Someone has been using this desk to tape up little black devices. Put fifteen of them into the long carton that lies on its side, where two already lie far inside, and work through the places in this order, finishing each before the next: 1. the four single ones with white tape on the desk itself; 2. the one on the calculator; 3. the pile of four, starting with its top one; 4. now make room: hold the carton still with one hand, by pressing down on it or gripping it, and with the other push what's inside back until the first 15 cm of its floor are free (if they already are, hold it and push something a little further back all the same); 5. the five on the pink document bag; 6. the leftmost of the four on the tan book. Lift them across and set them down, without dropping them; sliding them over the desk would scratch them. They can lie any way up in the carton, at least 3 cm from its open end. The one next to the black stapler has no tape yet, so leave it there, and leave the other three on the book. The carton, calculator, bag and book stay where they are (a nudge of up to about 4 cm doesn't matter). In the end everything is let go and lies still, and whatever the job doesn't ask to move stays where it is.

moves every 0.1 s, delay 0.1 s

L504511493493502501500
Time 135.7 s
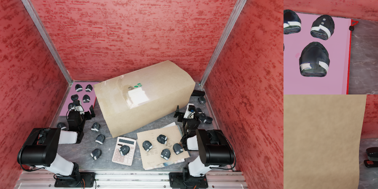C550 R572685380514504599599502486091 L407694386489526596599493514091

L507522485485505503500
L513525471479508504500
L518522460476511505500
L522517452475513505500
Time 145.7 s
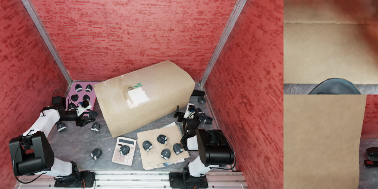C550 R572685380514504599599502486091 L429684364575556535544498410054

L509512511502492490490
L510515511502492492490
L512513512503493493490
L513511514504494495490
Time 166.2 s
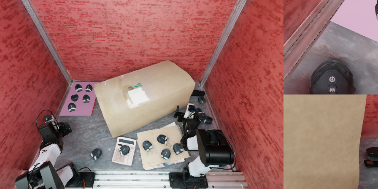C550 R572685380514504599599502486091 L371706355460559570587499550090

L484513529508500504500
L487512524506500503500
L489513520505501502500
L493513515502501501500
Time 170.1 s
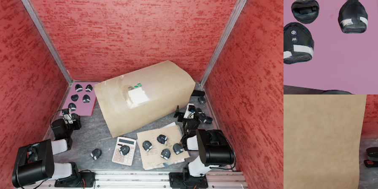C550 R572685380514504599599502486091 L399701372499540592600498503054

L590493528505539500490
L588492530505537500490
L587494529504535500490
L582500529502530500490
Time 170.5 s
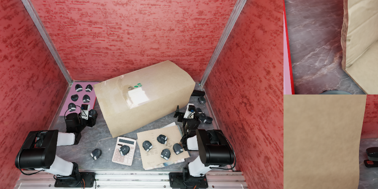C550 R572685380514504599599502486091 L427703382534540585593497464054

L577506528500526500490
L565510528498519501490
L556513527497514502490
L546514525496509503490
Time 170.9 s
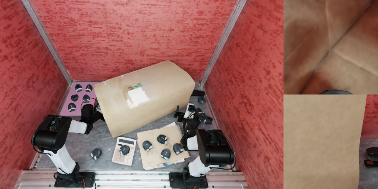C550 R572685380514504599599502486091 L450705393553541575582497443054

L539515523495506504490
L531515520495502504490
L527514518495500503490
L522515514495500504490
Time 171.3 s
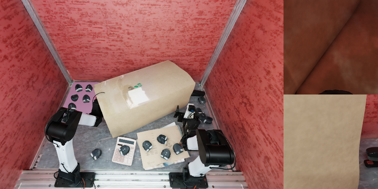C550 R572685380514504599599502486091 L463708401556544570579498439054

L520516512494500504490
L516517508494500504490
L513519505493500505490
L512516503495501503490
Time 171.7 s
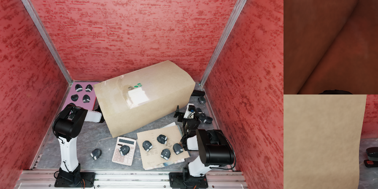C550 R572685380514504599599502486091 L469712405554550568579498438054

L511511504496501502490
L508507502
L505504501
L503503499
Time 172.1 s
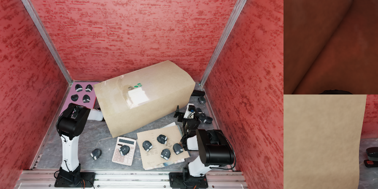C550 R572685380514504599599502486091 L471713407554551567578498438054

L503504498
L503503499
L503503499
L503502499500501500514
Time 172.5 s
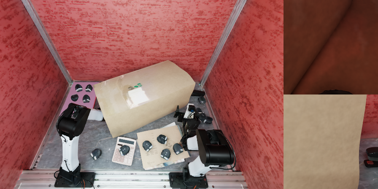C550 R572685380514504599599502486091 L471714406554552566578498438054

L501502499500501500512
L501501500500500500511
L501501499
L500500499
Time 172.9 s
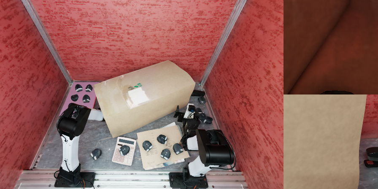C550 R572685380514504599599502486091 L472714406554552566578498437065

L500500500
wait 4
L499493497503501498500
L498485494506502496500
L492480486508503494500
L487474479509504493500
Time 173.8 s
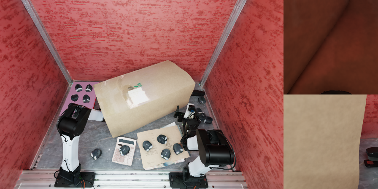C550 R572685380514504599599502486091 L471715404555551566577498437065

L475470469505504492500
L463469463502502491500
L451475450492496493500
L445484437483492495500
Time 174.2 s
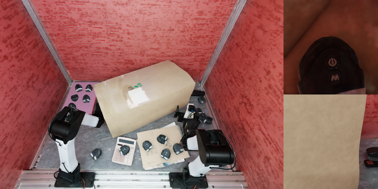C550 R572685380514504599599502486091 L460711393558549566578493437065

L452486436480490497500
L458489439479489499500
L468495445479490501500
L472502446479490502500
